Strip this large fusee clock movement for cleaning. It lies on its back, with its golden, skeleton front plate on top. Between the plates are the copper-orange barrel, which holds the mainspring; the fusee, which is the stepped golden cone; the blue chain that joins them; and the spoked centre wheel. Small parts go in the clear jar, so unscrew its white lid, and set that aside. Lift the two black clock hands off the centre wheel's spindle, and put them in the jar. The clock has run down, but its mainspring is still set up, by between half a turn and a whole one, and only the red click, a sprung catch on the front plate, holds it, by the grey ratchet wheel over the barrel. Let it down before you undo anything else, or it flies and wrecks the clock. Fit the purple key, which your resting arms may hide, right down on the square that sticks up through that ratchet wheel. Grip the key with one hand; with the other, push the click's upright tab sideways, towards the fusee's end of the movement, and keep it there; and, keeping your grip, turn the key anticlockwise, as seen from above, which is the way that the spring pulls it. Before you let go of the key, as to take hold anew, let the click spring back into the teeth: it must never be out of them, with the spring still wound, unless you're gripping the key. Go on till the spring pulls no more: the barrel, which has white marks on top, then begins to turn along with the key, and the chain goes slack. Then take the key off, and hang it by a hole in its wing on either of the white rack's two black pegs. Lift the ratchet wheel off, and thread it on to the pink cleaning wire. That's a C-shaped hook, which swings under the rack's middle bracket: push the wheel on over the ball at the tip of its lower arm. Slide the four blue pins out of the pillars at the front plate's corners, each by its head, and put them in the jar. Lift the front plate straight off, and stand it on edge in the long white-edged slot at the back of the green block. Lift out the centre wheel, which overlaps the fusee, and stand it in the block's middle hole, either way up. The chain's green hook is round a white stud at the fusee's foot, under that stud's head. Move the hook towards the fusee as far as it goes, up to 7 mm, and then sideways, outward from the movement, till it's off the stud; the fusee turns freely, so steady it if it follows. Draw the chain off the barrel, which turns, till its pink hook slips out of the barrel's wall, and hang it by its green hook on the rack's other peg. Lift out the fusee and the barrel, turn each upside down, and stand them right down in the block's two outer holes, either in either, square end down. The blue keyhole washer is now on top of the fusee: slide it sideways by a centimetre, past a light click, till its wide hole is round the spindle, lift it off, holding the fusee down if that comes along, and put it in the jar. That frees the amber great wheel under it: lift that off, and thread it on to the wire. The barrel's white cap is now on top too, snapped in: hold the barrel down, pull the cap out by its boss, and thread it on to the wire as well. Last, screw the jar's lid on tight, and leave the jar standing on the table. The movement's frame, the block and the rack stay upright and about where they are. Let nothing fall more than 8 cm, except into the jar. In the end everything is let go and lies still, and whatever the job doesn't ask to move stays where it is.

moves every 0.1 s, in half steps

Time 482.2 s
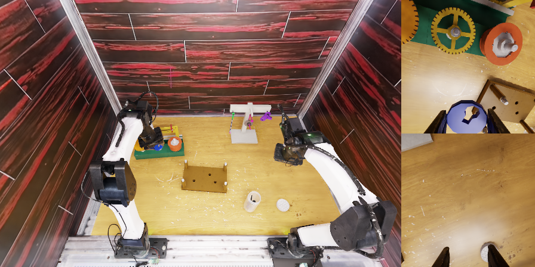C551 R589675356513593534595499468040 L452679374518597517592477533039

R541474494514496498500 L570478464494488481490
R536480496512496499500 L571482462492488480490
R541482494512498499500 L585484453489486478490
R531482496511498501500 L570486460491490482490
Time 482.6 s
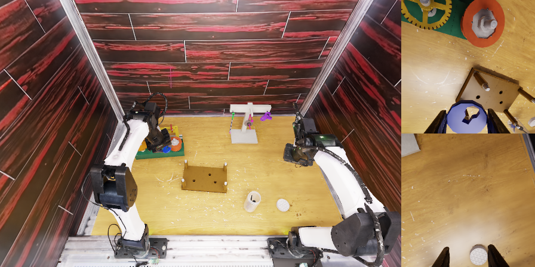C551 R597673354515592536594498465040 L462677370525596515588471537039

R516482499513494502500 L570482460491488482490
R506484501511492501500 L571482458489488481490
R509486500511494501500 L583484452486488479490
R505486503511496501500 L568484463489490483490
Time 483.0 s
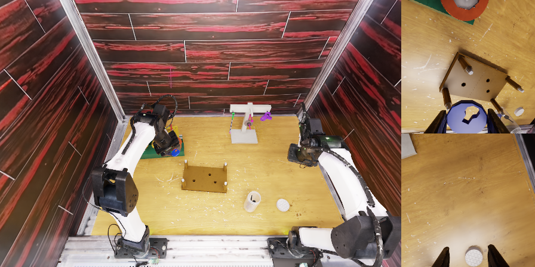C551 R600672354515592537594498466040 L473676364532594512584466542039

R499488502510496503500 L567486462486488484490
R494490504510494503500 L570486460484488483490
R494490504510496503500 L585486449482488482490
R494490504510496503500 L567488458486490484490
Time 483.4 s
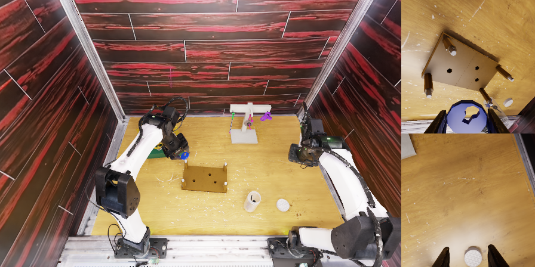C551 R600672354515591538594499466040 L484675359538592506581464547039

R495488502510496503500 L566488459486488484490
R496490503508496502500 L569488461483488485490
R498494504 L582488454481488484490
L569488461485492486490
